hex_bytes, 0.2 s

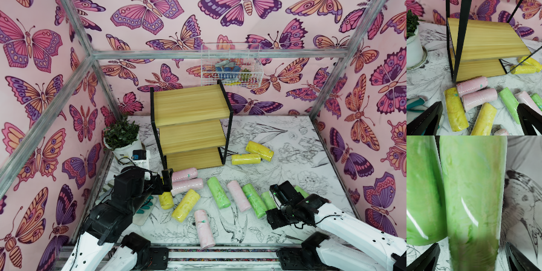R 293 837 269, -7 98 21, 96 1 27, 79. L -163 611 351, 23 50 84, 96 -25 -11, 89. Camera 867, -1 77 64, 100 1 0

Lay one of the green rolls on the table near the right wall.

7FA7FF7F4800800800213800800800800800800000
